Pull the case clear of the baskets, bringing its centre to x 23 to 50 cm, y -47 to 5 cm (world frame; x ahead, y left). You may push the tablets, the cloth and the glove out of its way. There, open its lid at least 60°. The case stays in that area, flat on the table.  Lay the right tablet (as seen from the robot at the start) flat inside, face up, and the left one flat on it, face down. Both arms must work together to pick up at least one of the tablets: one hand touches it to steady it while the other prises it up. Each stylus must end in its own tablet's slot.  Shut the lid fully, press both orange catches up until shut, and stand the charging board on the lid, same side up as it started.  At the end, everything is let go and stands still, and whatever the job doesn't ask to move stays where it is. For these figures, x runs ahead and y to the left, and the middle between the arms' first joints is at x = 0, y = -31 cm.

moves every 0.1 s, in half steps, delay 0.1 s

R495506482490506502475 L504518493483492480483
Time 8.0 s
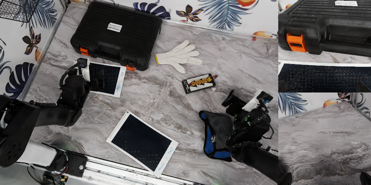C571 R606673306538538584588514454093 L449676338511539592599504486093

R489514467479510506475 L509536484466484460483
R469482454479512508464 L518524489453472432473
R447450451485510508477 L525502498450464411482
R415434463493498523478 L533474513455458397479
R398440474498490538489 L532468518456456392488
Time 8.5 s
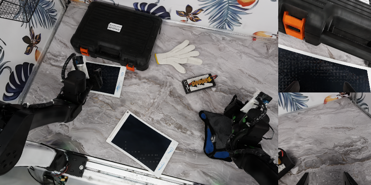C571 R599667301537543582587514453044 L452677338514551585596472501057

R382464489498482560484 L527472524463452391494
R367474500502474576490 L525470532469448390500
R359476507506470585485 L524480534474444393500
R353466513510466589490 L524490537477442395500
R351456516515466590486 L519508530477450411500
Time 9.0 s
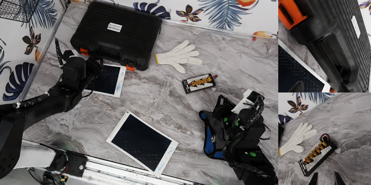C571 R576660300508549587582547467020 L458671343524553581555424534048

R352446517517466590491 L519508527482456423500
R359450515514466584488 L514498523489472448500
R366462510511466579493 L513494519497484470500
R401490504504474556500 L512490513501494487500
R430512498499482534500 L509492511503500497500
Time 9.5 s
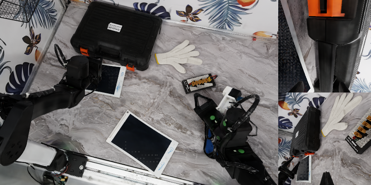C571 R551657302468540586555582482000 L460675346524555580518416552048

R462504498500490518500 L511492509
R479490500505496510500 L509492508
R489480504508498507500 L509492508
R490482502507498504500 L509492508
R493486502506498502500 L508494507
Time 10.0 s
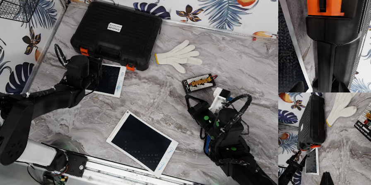C571 R546659302460539583547587482000 L460674346524554580517416552048

R492488501506498502500 L505498504
R493488502
R494492500
R498496499
hold
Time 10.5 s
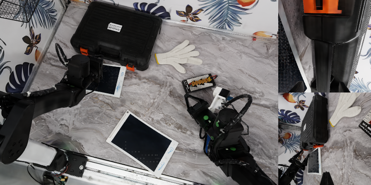C571 R544658302459536584546588485000 L461674347524554581517416551048

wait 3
L502498510501498498500
L505498518505494497500
L513506527505496497500
L515514532
L512520535501496498500
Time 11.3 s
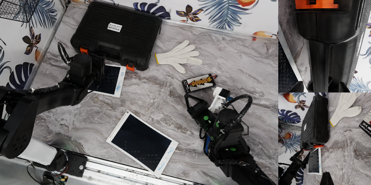C571 R544658302459536584546588485000 L463675350525552581517415550048

L508520533
L503516527498496499492
L498514520498496499492
L496508510498496499480
L493508505497496500484
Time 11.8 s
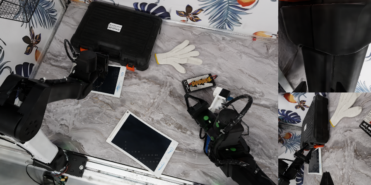C571 R544658302459536584546588485000 L465679355525553581518415550037

L493506502497496500482
L493502502498496499486
L492500503500494497486
L492498503501494498486
L487496491503492497490
L483492477503490497490
L477494451503490497490
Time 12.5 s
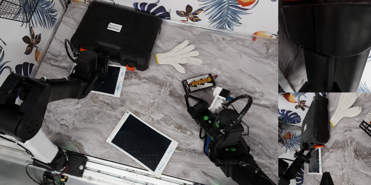C571 R544658302459536584546588485000 L465679355525553581518415550030

L472494425503490497490
L468496409500490497490
L470498404498490499490
L471500406496492499490
L470504404494492500490
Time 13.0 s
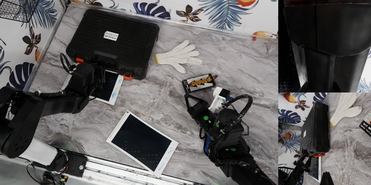C571 R544658302459536584546588485000 L462679341523552582516415550030

L476504434494492500490
L476506434494492500490
L477508435494492500490
L474510432494492500490
L476510436494494500490
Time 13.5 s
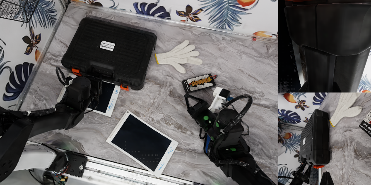C571 R544658302459536584546588485000 L459679328521553582515415551030

L479510445494494500490
L480510450494494500490
L481510454494496500490
L483510461494496500490
L485510468494496500490
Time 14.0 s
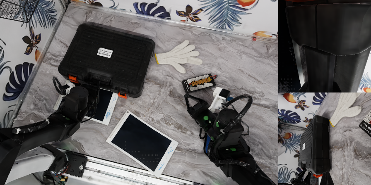C571 R544658302459536584546588485000 L457679321520554582515416552030

L490506472497498500490
L495504472498500499490
L497500470500502497490
L499498470503504497490
L500498476
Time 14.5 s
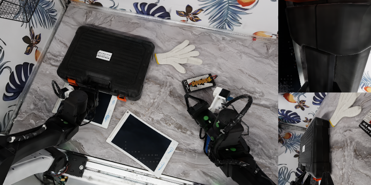C571 R544658302459536584546588485000 L456679317520554582516416552030

L500496484
L502496489
L501496490
L501496490
L501496490
L502496491
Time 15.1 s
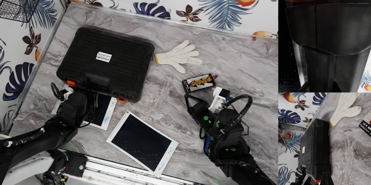C571 R544658302459536584546588485000 L456679316520554582516416552030

L502496494
L503496497
L503496500
L503496500
L503496500
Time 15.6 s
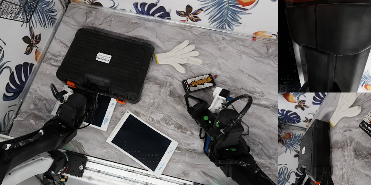C571 R544658302459536584546588485000 L456679315521554582516416552030

R474488514505488515500 L501500498498500499514
R447476528509474532500 L500506497497500500508
R418496551503462545500 L492518488489498504518
R404508570498454554500 L479538476478494510509
R405520581496456553500 L469540454468492515507
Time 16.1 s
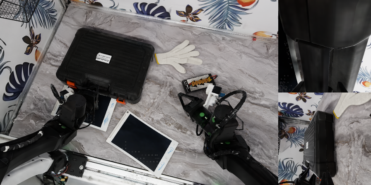C571 R537662305446533577536592486000 L457678314523553582516415550046

R410528578495460549500 L460540433459492520500
R436520561498472536500 L459518438459492520482
R457514543500482521500 L460502449460492521481
R480502523504492511500 L465484485463488521466
R493500517505498504500 L468476515465486522476
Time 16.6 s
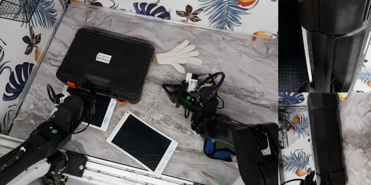C571 R525671318427525564518597483000 L456674308522561576518420558025

R498502511 L474474541473484519481
R498504511 L477480554478484516494
R496504510 L482508542485488511500
R496504510 L486522531492490506500
R496504510 L487536521493492505500
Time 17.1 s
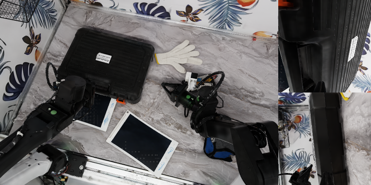C571 R525671318427524564517597484000 L456666317515567572519426565000

R498504511 L489540519496494505500
R498504509 L484544515493494505500
R499500504 L482548511492494506500
L479546508492492506514
L480546504491492508509
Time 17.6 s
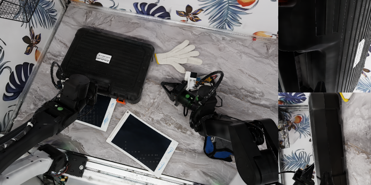C571 R524672319426523564517597484000 L457671320515567572518426565001

L476542497491492508512
L473538492491492508500
L474536488491492508512
L474534488491492508509
L473534485489492509514
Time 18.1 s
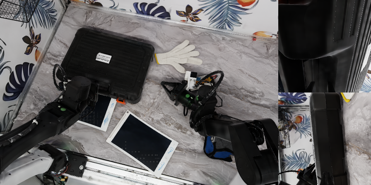C571 R524671320426523564517597485000 L457674320515567572518426565019

L472540481486492509512
L470544479482492511518
L469554478478492513513
L469556478475492513519
L469560475471492515513
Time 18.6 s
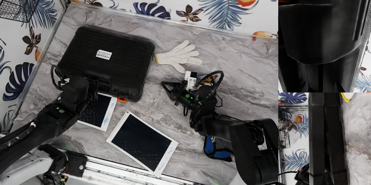C571 R524671320426523564517597485000 L458671321517562576517422560040

L467560477470492516518
L469560478467492516512
L469558481467492516517
L469556481470492516512
L469556484471492515508
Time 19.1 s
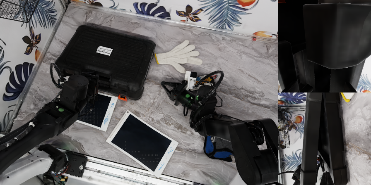C571 R524671320426523564517597485000 L458668322518561577516421559064

L469556484471492515500
L469556484471492515500
L468556482473492513500
L466558481473492513500
L467562479471492515500
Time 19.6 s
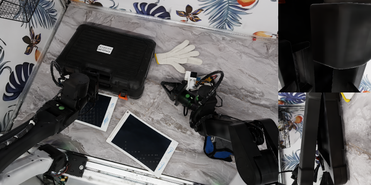C571 R524671320426523564517597485000 L459668323517562577517422560068

L466562478471492515500
L465560480473492516500
L467560479474492514500
L467562479471492515500
R486506507496504499500 L467562479471492515500
R471508512493506499500 L467562479471492515500
R446508516493506499500 L467560479474492514500
R432510520493506499500 L467560479474492514500
R447512518494508498500 L467560479474492514500
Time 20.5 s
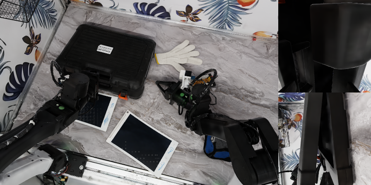C571 R519671320425523563517597484000 L459668323517562577517422560068

R449514522494508498500 L467562479471492515500
R448514526494510498500 L467560479473492513500
R440512530495508496500 L464564477471492515500
R435512523495504496500 L463566473470492516500
R452502519495502496500 L458566469466490518495
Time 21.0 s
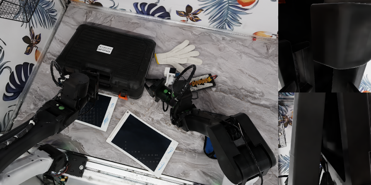C571 R503672323425525561518597482000 L459668323517562577516422560068

R462478520498500499500 L455564463462488520494
R477448520 L457542465462486520487
R483424522510500504500 L455516469464484519491
R485410524516500506500 L466486484481484513493
R486396525521500510500 L477454502500484503500
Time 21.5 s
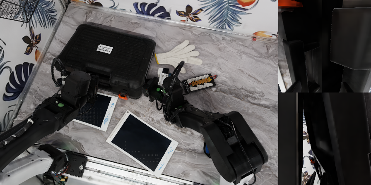C571 R498676324426534558523594474000 L457669321514569571518428567054

R487390524525502511500 L482458508506486500500
R488386526528502514500 L491476498515488495500
R486382528532502515500 L503492487525490490500
R486382528534502516500 L512516465532496488500
R486382528534502516500 L513530458533496486500
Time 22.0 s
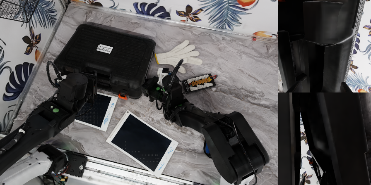C571 R498677324426537557524593471000 L459662319517560578513420558052

R486380528534502516500 L512536471528500490500
R486382528534502516500 L515532489522500490500
R486380528534502516500 L511526515512500495500
R486388525532502515500 L511530530506500500500
R489408519526500512500 L503530540500496503500
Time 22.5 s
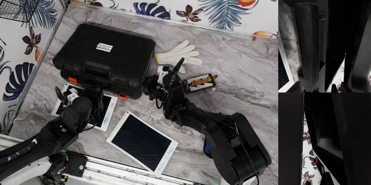C571 R498671326426533559522594475000 L464671312526549583513413547052

R492444509518500510500 L497534540498494506500
R490472502512496505500 L488528532498492506482
R491482498510496504500 L486520528496492505481
R493488496504494501500 L486512522496492505472
R494492495501494498500 L486512517495492506482
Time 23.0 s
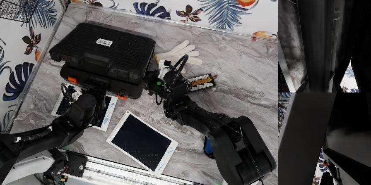C571 R497664328427527563518596480000 L465678316525551582515414549030

R500482500498494499500 L487506515498492506490
R505472504495494496500 L485508514498492506493
R511452515495496496500 L485510514496492505494
R517436523497496497500 L485510514495492506495
R523430531 L485510514495492506505
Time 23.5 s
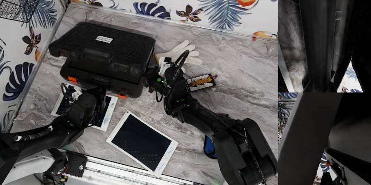C571 R498659330427527563518596480000 L465678316525551582514414549021

R528436535497498497500 L485510514495492506500
R533452542494500495500 L485512511495492506500
R540470546491502492500 L485512505495494506500
R543490551485502490500 L486514498495494506500
R548506555484504488500 L487514497495496506500
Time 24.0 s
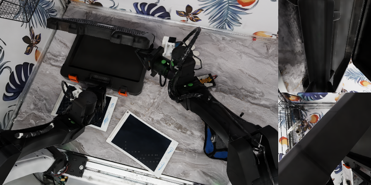C571 R499637339425519563514598487000 L465677318524551582514414549017

R544534541479504487500 L487514497496496505500
R544562541475506486500 L487514497496496505500
R542596540468508485500 L487514497496496505500
R546610548466510484500 L487512497496496505500
R543630543462510483500 L487512497496496505500
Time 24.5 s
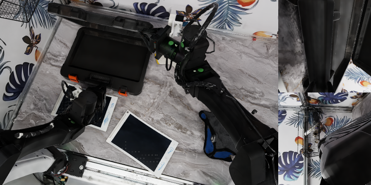C571 R502618345424509564511599499000 L465677318524551582514414549017

R530660529455506482500 L487512497496496505500
R523678520451504481500 L487512497496496505500
R518676516451504481500 L487512497496496505500
R518672516453504480500 L487514497496496505500
R519668514455504482500 L487512497496496505500
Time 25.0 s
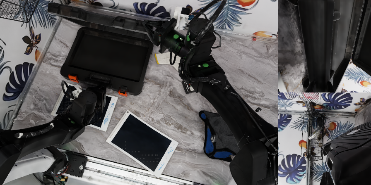C571 R505616348425508566510599500000 L465677318524551582514414549017

R515658510456504483500 L487512497496496505500
R519636514458504484500 L488512495496496505500
R520630520459506486500 L488512495496496505500
R521624524461508487500 L488512495496496505500
R523622525461510487500 L491512495496498505500
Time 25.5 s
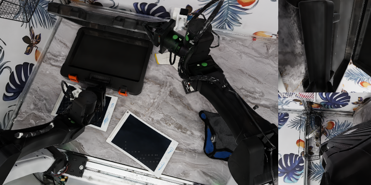C571 R504618349424509565512599500000 L465677318523551583513414550017

R524620527461510487500 L492512493
R526616528462512488500 L492512493
R527614529462512488500 L492512493
R526614525462512488500 L494512495
R527616524461512487500 L494510495
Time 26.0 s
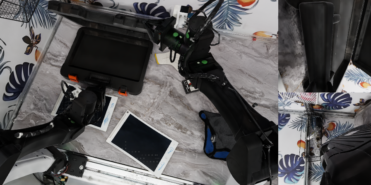C571 R505617351424508565511599501000 L465677318523551583513414550017

R525618520461512487500 L494510495
R525618520461512487500 L494510495
R525618520461512487500 L494508495
R525618520461512487500 L494510495
R524618518461512487500 L494510495
R524618515461512487500 L494510495
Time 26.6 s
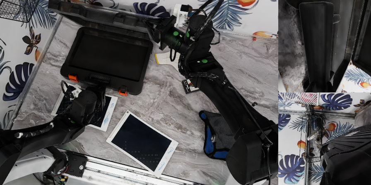C571 R505617352425507565511599502000 L465677318523551583513414550017

R525618517461512487500 L494510495
R524616513457512486500 L494510495
R525614508449512485500 L494508495
R522588506449512485500 L494510495
R518562500451512483500 L494510495
R516534500458512487500 L494508495497500503516
R511506496467510489500 L495508496497500503516
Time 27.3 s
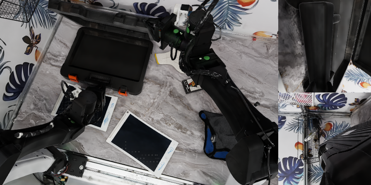C571 R505617352426515565514599493000 L464678318522552583514414550020

R505490494481510494500 L500504497499502502522
R501476490493506499500 L510496501503506497514
R495480466499504502500 L515490510504506495508
R491478444500504503500 L520484520507508492500
R483482419502500504500 L519486524507508492492
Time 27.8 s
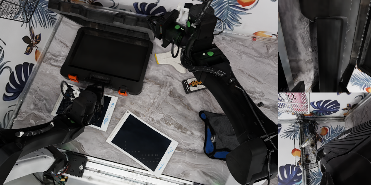C571 R507616353430521569516598487000 L462680318518555582516416553046

R477484408 L519488527505506494492
R475494428505494507500 L521490518502508494479
R500500500500500500500 L500500500500500500500
R500500500 L500500500500500500507
R500494500 L500500497500500500509
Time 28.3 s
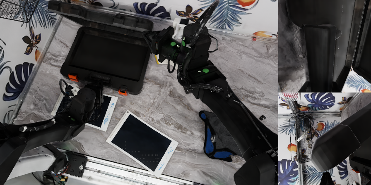C571 R505621344430522568517598486000 L461679321517552584513415550031

R496502486 L501500496500500500507
R499500486 L505496497
R499500486 L505496497
R495498475494496500500 L507496501501504498492
R493496462493496502500 L510494504501504498492
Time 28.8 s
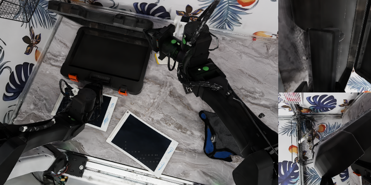C571 R505621345431521569516598487000 L460679321515553584514415551037

R488494447493494502500 L512496508
R483488435495492503500 L512498511
R481488446500492506500 L512498511
R483488461505494507500 L512498508
R487492475506496505500 L513498503500506497500
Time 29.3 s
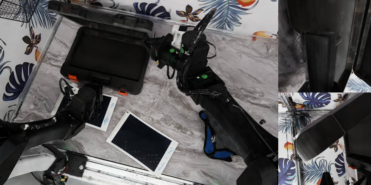C571 R504626339430524567518597483000 L460679322514552584514415551031

R489490482506496505500 L514498505500506497500
R488488484503496505500 L514498505500506497495
R489488485502496504500 L514498502500506497495
R489496485 L514498502500506497500
R488502484 L514498502500506497506
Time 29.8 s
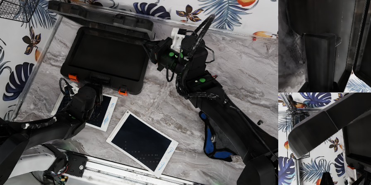C571 R504628338429523567517597485000 L460679323514552584514415551030

R488506484496496502500 L514498502500506497500
R489504485494496500500 L514498502500506497490
R489504485494496500500 L514498502500506497490
R489504485494496500500 L514498502500506497490
R489504485494496500500 L514498502500506497490
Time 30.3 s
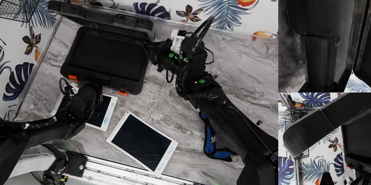C571 R504629338429523567517597485000 L460679323514552584514415551030

R489504485494496500500 L514498502500506497490
R489504485494496500500 L514498502500506497490
R489504485494496500500 L514498502500506497490
R494500489494498500500 L514498502500506497490
R497496492 L514498502500506497490
R500492494 L514498502500506497490
R500488497 L514498502500506497490
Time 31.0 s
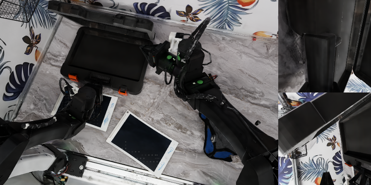C571 R503631336429526565518597482000 L460679323514552584514415551030

R500486497 L514498502500506497490
R500486497 L514498502500506497490
R501486498 L514498502500506497490
R500490500 L514498502500506497490
R500494500 L514498502500506497490
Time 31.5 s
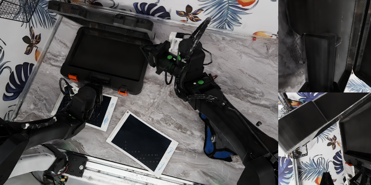C571 R503630336429525565517597482000 L460679323514552584514415551030

L514498502500506497490
L514498502500506497490
R498498511504498501500 L513498501497506497490
R496500520506496502500 L513500498497506497490
R499510541506496502500 L513498498497506497490
R502522565 L513494498500506497490
R505538573501500498500 L513494498500506497490
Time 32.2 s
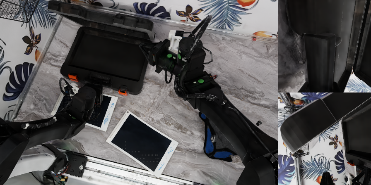C571 R502628337427523565516597484000 L460679323514552584514415551030

R513548573495502496500 L513492498500506497490
R515536561495500496500 L513492498500506497490
R515520553495500496500 L514492499500506497490
R514514547495498496500 L514492499500506497490
R514518544494498495500 L514492499500506497490
